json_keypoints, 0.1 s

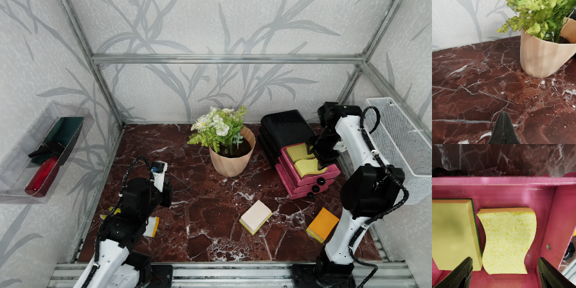R 363 -326 190, 2 0 -100, -97 -25 -2, 72. L 264 224 208, 86 -27 -43, -30 -95 1, 0. Camera -131 57 882, 64 0 -77, 0 -100 0
{"right": {"points": [361.3, -326.9, 309.6, 407.9, -314.8, 190.4, 318.9, -338.0, 188.8]}, "left": {"points": [160.6, 257.0, 259.8, 260.6, 214.5, 207.8, 266.6, 233.6, 207.7]}}

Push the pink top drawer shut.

{"right": {"points": [331.2, -332.1, 336.5, 385.9, -317.9, 220.9, 296.3, -341.1, 213.0]}, "left": {"points": [160.6, 257.0, 259.7, 260.6, 214.4, 207.8, 266.6, 233.5, 207.6]}}
